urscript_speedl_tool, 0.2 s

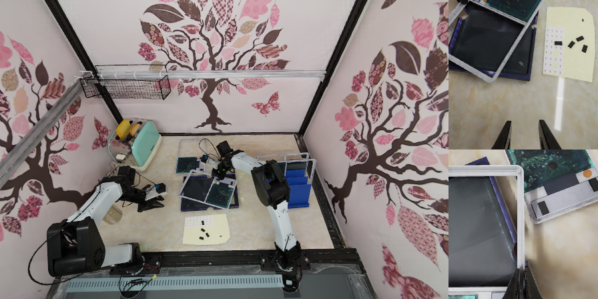R -67 849 533, -53 84 12, 30 5 95, 6. L -292 780 344, 60 79 11, 20 -1 -98, 28. Camera 892, -1 77 64, 100 1 0

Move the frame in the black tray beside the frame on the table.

speedl(in_tool([-0.022, 0.034, -0.005, -0.37, 0.00, 0.53]), a=5) # right
rq_move(255) # right
speedl(in_tool([0.000, 0.000, 0.000, 0.00, 0.00, 0.00]), a=5) # left
rq_move(176) # left
